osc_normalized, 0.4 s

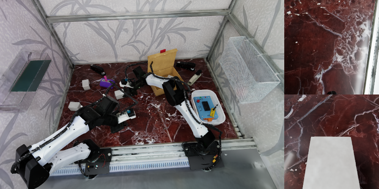R 405 140 22, -21 85 -48, 97 23 -1, 44. L 122 112 131, 11 -56 -82, -98 -20 0, 0. Camera -199 32 872, 57 -2 -82, -6 -100 -2

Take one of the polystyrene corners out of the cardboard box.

[-0.004, -0.005, -0.033, -0.003, 0.012, -0.006, 1.00, 0.000, 0.000, 0.000, 0.000, 0.000, 0.000, 1.00]
